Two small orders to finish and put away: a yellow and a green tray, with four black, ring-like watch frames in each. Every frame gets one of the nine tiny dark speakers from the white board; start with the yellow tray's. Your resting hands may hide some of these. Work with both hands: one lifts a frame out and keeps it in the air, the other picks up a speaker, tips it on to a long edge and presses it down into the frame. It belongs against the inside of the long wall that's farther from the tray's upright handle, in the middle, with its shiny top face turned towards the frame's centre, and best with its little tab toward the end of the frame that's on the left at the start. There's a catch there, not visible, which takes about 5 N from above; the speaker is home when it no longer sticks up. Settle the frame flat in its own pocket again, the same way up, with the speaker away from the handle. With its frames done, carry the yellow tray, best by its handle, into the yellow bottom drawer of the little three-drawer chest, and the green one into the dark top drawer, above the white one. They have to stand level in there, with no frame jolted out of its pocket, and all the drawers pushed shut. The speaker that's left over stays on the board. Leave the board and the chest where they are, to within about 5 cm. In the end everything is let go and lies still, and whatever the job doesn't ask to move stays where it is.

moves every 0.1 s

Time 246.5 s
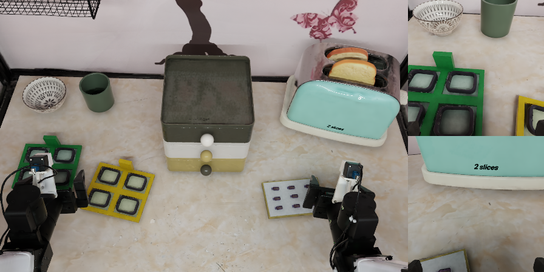C558 R578697347511540591599500488095 L423699347493541591600499508094

R495501496499499500493 L508501496499502500500
R490501492497497500493 L515501492498504500500
R482502485495495499480 L526503486497506500488
R475501480494493499483 L535500482496508501488
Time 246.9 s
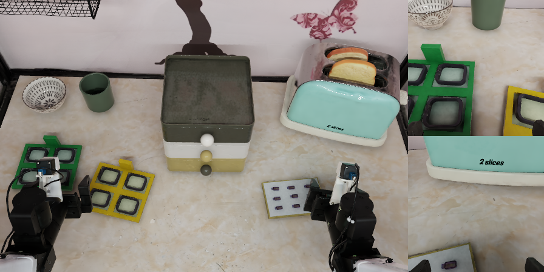C558 R574698345508543590600500491076 L428700344498544590600499502086

R474502478494493499491 L536499481496508501493
R476505476492493499479 L535500481496507501489
R476508474491494498480 L534503479495506501490
R476508473490494498489 L534506478494506501495
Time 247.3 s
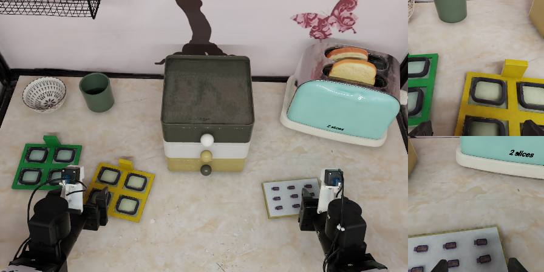C558 R565697339499547588600499502052 L442700338508547588600501490073

R483508478492496498500 L523504483495504501500
R488509480492498499484 L518503485496502500491
R491509482493498499485 L515503487496502500491
R490508483494498499492 L516502487497502500495
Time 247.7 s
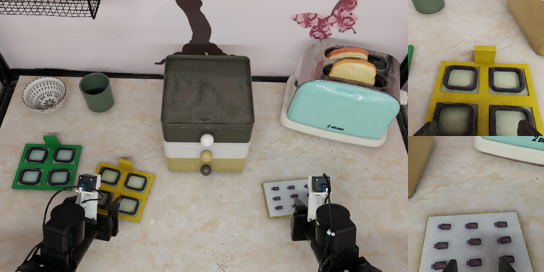C558 R559698334494553585600498508037 L450701334514551585599501484065

R491505485495498499500 L515501489497502500500
R493505487496499499500 L511500491
R495503489497500499500 L508500493498500500500
R498502493 L504498496
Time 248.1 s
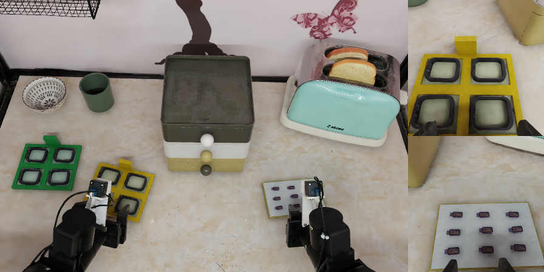C558 R556699331492556582599498511036 L455703330517554582598501480065

R499501494498501499495 L503496497
R499500494499501500495 L504495498501500500500
R497499494499500500500 L507494497
R496497494 L507495497501500500500
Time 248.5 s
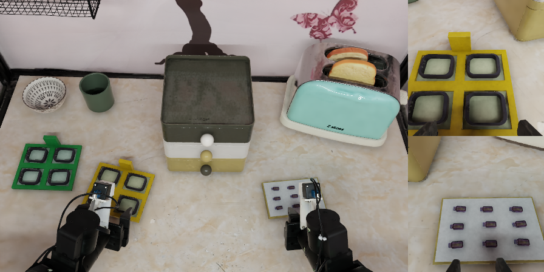C558 R555700329492558581599497512032 L457703329518555581598501478065

R497498495499500500500 L505494498
R498498496 L502494500
R500498498 L499493502
R500497500 L499493502
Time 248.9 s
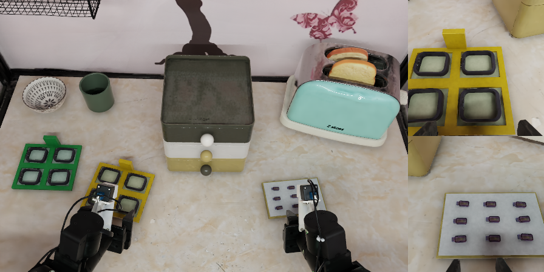C558 R555701328491560580599497513032 L457704328518556581597501478065

R500495500 L500493502
R500495501 L500492503
R500495501 L500493502
R500496501 L500495502
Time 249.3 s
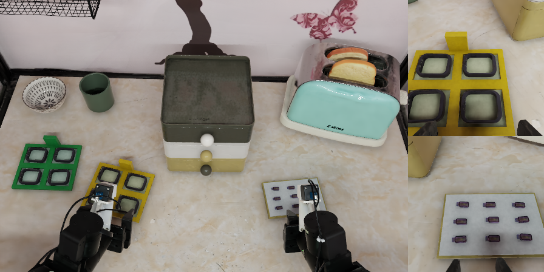C558 R555700328492559580599497512032 L457703328517555582598501479065

R500498501 L501497502
R500498501 L501498502
R500498501 L501498502
L501498502
L501498501
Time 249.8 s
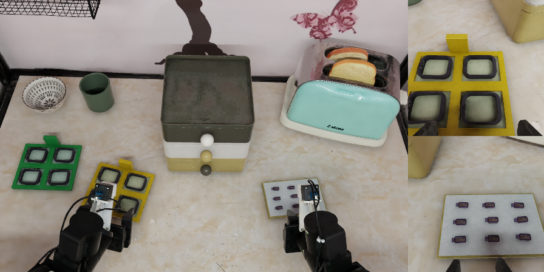C558 R555700328492559580599497512032 L457702329517555582598501479065

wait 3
R495502505501499500500 L503503506500501500500
R491504510501497500500 L505506511
R486508514501495500500 L506511515
R484507516501494500500 L506512514500502499500
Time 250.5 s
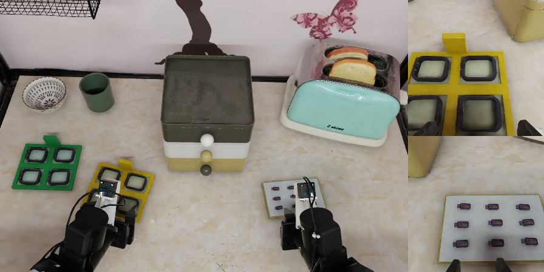C558 R553702330492560579599497513032 L458705331516557581598502479065

R485503514502494501500 L506508511501502498500
R486502512503494501500 L505505508503502498500
R488504509503495501500 L504505506503502498500
R489508507502495500500 L503507505502502499500
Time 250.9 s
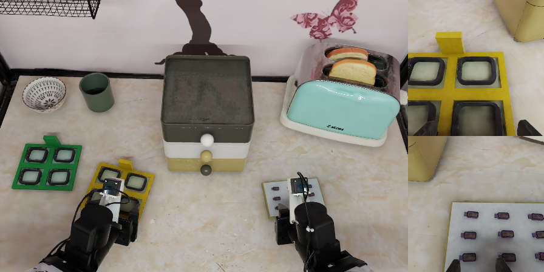C558 R551704333489560580599497515032 L460707333517556581598501479065

R490506505502495500500 L502507502
R492505505502496501500 L501504501
R493505504502496501500 L500502500
R494508503501497500500 L500503500
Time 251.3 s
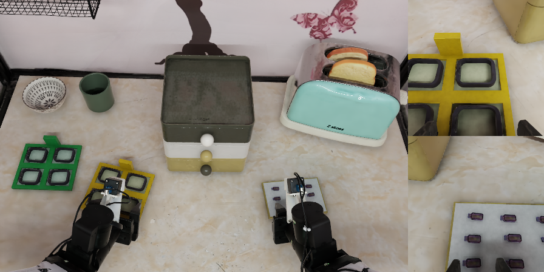C558 R550705334488559580599497517032 L460708334517555582598501479065

R495509502501497500500 L500504499
R496507501501497500500 L500504499
R497504500501497500500 L500505498
R497503499 L499505498
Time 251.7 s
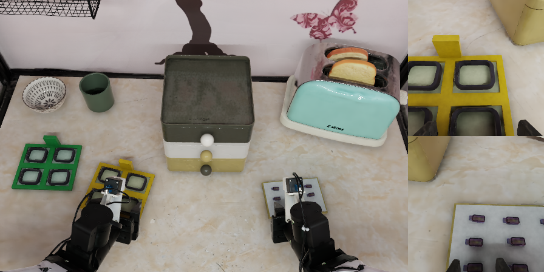C558 R549706335488558580599498517032 L460708334518554582598501478065

R497504498 L499504497
R498505498 L498504497
R498505497 L499502498
R498505497
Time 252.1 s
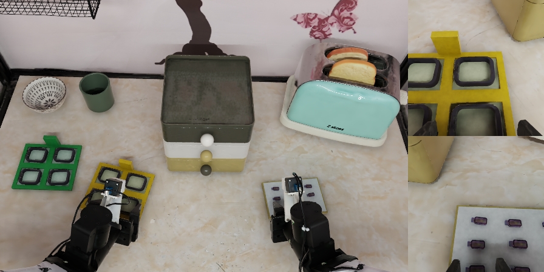C558 R548706336486558581598498518032 L460709334519555582597501477065

R500506497
R501505496
R501504497
R501502498
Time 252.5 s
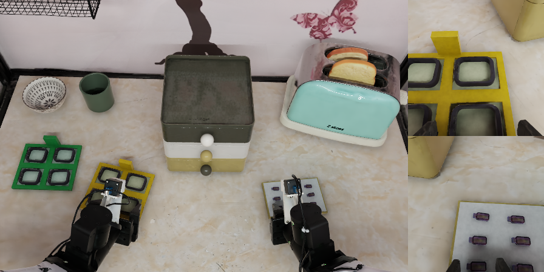C558 R548707335486558580598497519032 L460709334519555582597501477065

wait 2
L499503499
L499506499
L499509499
L499510500
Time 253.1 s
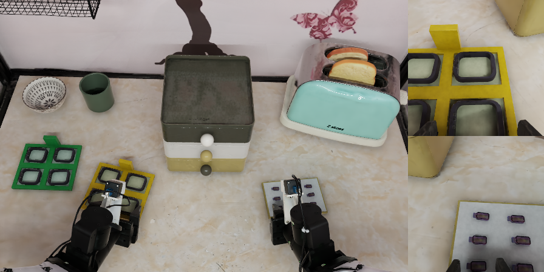C558 R548707335486558580598497520032 L460711333518556581597501477064

L499508501
L500505502
L500504502
L501503502
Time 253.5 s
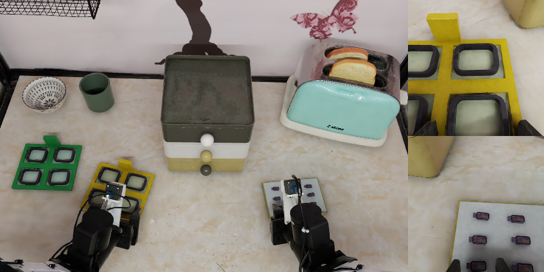C558 R548707335486558580598497520032 L459714333518556581597501478064

L501504502
L501504502
L501504501
L500504499
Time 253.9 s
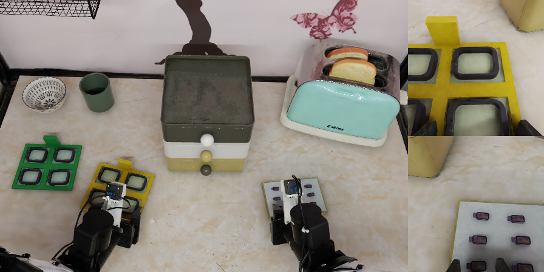C558 R548707335486558580598497520032 L460714334518554582597501478064

L499504498
L499504498
L499504498
L499504498
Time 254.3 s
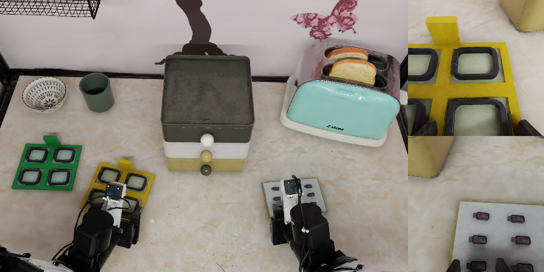C558 R548707335486558580598497520032 L460714334518554582597501478064

L499504498
L499504498
L499504498
L500500500500500500500
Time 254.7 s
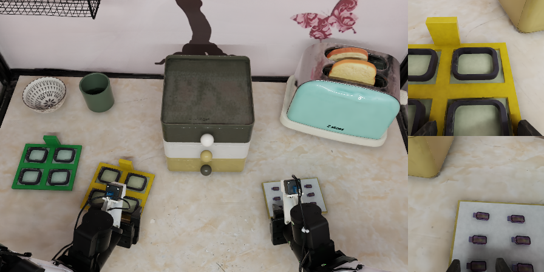C558 R548708335486559580598497520032 L460714334519554582597501478064

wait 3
R500502500
R500504500
R500506501
R500508501
R500507502
R500505503
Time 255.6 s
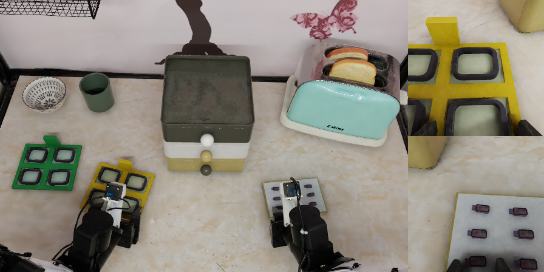C558 R549710334486560579598497520032 L460714334519554582597501478064

R499503504
R499503504
R499504502
R500506501
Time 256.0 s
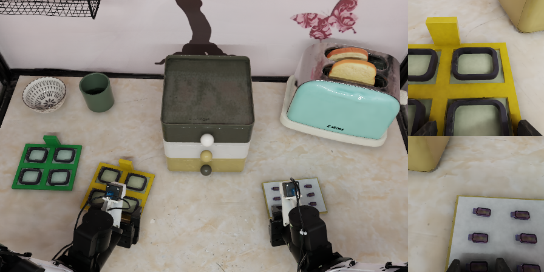C558 R548711335486558580598497519032 L460714334519554582597501478064

R501508500
R501509499
R502509498
R500500500500500500500
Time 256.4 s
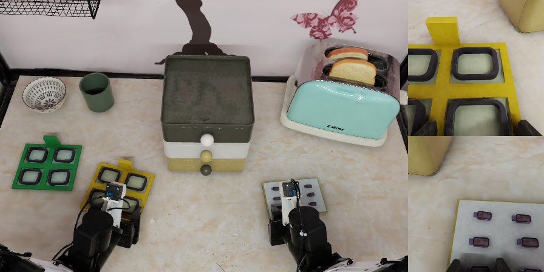C558 R548711336485556581598498519032 L460714334519554582597501478064

hold
hold
hold
R500501500500500500487 L500500500500500500487
R500501500500500500487 L500499500500500500487
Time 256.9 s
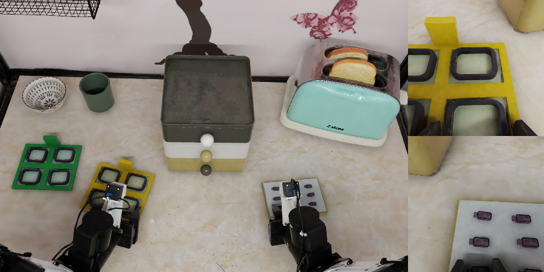C558 R548711336485556581598498519023 L460714334519554582597500477055

R500501500500500500484 L500499500500500500481
R500501500500500500490 L500499500500500500487
R500501500500500500494 L499500500500500500485
R500501500500500500495 L500500500500500500485
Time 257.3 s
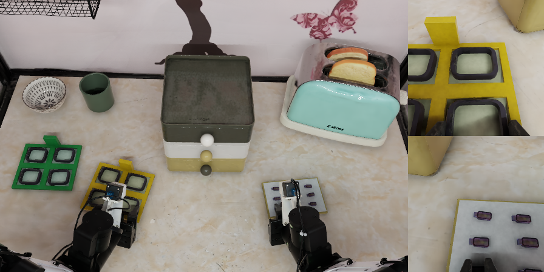C558 R548711336485556581598498519013 L460714334519554582597500477049

R500498500500500500495 L499496500500500500485
R500494500 L499492500
R501485498497502500490 L499483498
R501477496494503501490 L500474496
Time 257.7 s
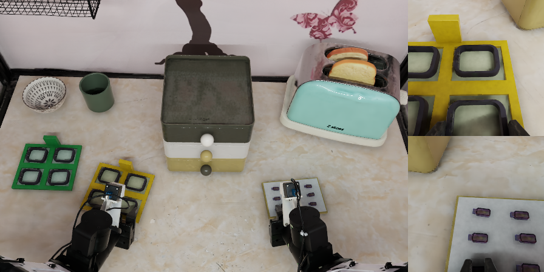C558 R549709335486558580598498519013 L459712333518555581597501478049

R499469496490505502490 L505465494
R497468495487507502490 L510463492
R496480490483507501490 L524472491505502498490
R498491485481508500490 L536480492509503497490
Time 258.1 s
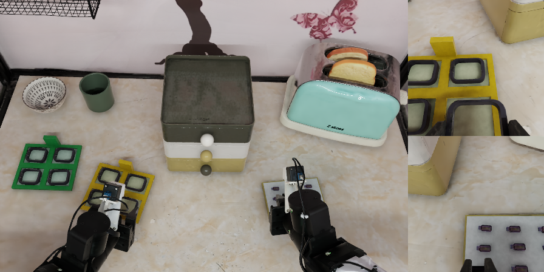C558 R546697335487563577599502514013 L463704329522554582596501474049

R500501484483507499490 L533487496510501496490
R500499486485507499490 L533486499512500495490
R498493489487506500490 L534483501514498493490
R496487492489506501490 L539481500516499492490
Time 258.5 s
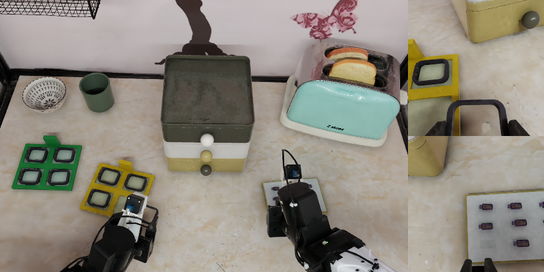C558 R546697332492575566600503509013 L475705325526550583595503468049

R494485493490506502490 L543479499517500490490
R494488491490507501490 L544475501518499489490
R494489491490507501490 L545472502519499488490
R494490491489507501490 L548468503519499486490
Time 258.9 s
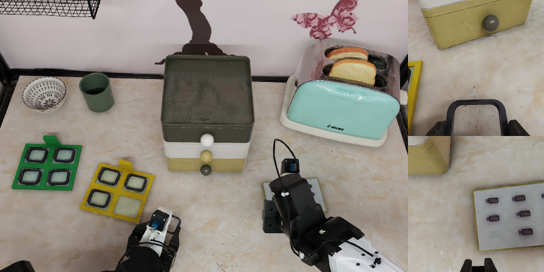C558 R543693330493580560600506504013 L488707321532542585593506463049

R495492492489507500490 L548467503519499486490
R495493492489506500490 L545468502518499486490
R497496493491505500490 L532471504515498488490
R497496493492505500490 L527474503513498489490
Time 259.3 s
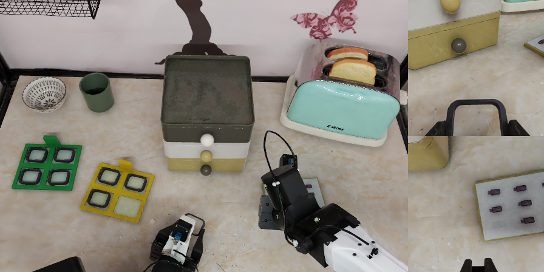C558 R541691329496585553600506498013 L500704320536530588592505461049

R496496493493504500490 L524476502512498490490
R495494495493503501490 L525479501511499491490
R495493497494503501490 L524481499509500492490
R495494497495503501490 L519481500508499492490
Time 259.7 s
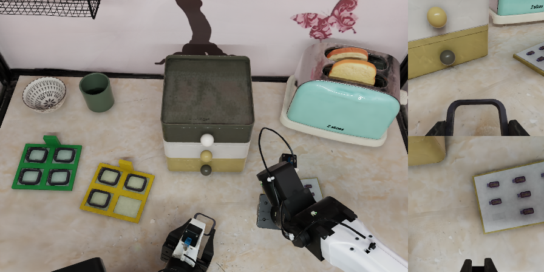C558 R541690328498588548600505494013 L506702319538523590591505460049

R495495497495502501490 L517482500507499492490
R496496497496501501490 L513485501506499493490
R495495497496502501490 L512486501506499494490
R493494496495502501490 L513486500506499494490
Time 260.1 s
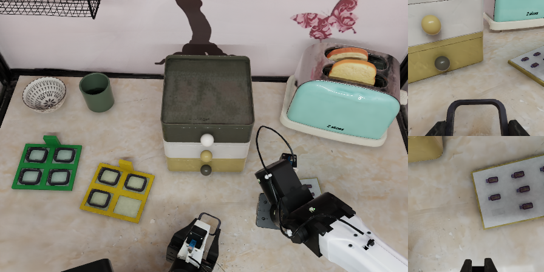C558 R541690327499589545600505492013 L508701319539520590592504460049

R492493496494502502490 L515486499506500494490
R492493496494502502490 L515487499506500494490
R494494496495502502490 L511487500505500494490
R496496497496501501490 L508488501504499494490
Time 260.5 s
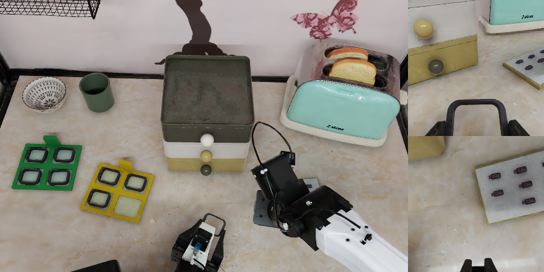C558 R539689327499591542599506490013 L511701318540518590591505459049

R496497498 L507488501504499494490
R496497499 L506488501504499494490
R496497500 L507488501503499494490
R496496500 L506489501503499495490
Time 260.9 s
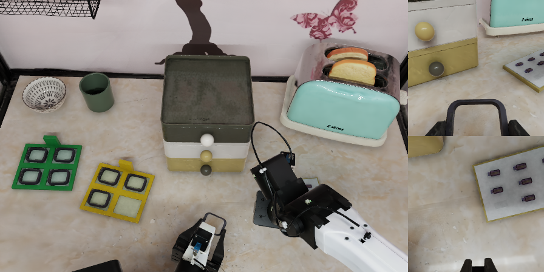C558 R539689326499591540599505490013 L511700319539516591591504460049

R496496500 L505490500503499495490
R498498499 L503494500502500497490
L501498500
hold
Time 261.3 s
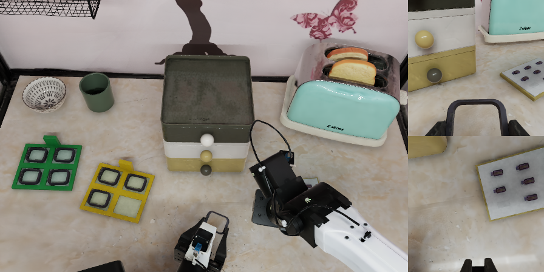C558 R538688326498592540599506490013 L512698319540512591592501460049

hold
hold
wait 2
R492499498495503501490
R485498496489505501490
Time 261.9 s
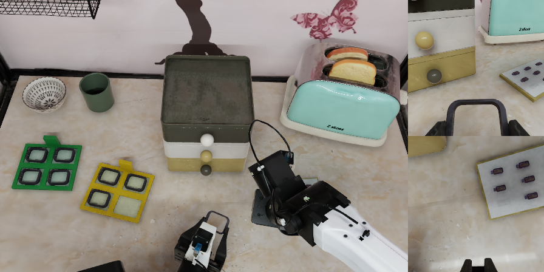C558 R537688326499593538599506489013 L512698319540512591592501460049

R477496493484508502490
R476497488480510503490
R478498482476512502490
R479500479474512502490
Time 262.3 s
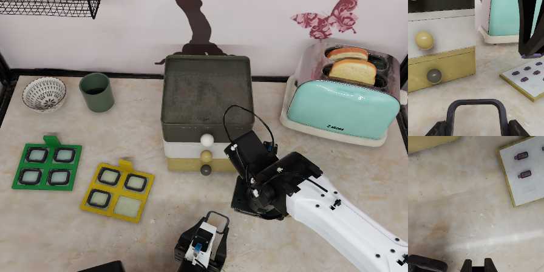C558 R527685328497597522598507479013 L512698319540512591592501460049

R480500477473512501490
R480499474472512501490
R481500474472512501490
R483501475474511500490
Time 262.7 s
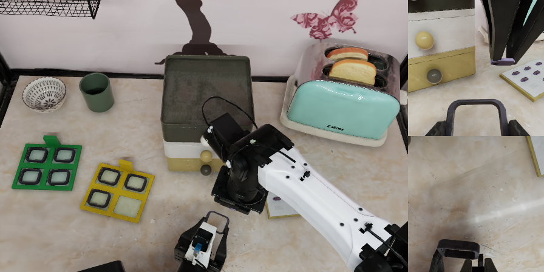C558 R518685326494600501594506468013 L512698319540512591592501460049

R491503477479509499490
R494505480485505498490
R495505483490503498490
R494505487494502498490
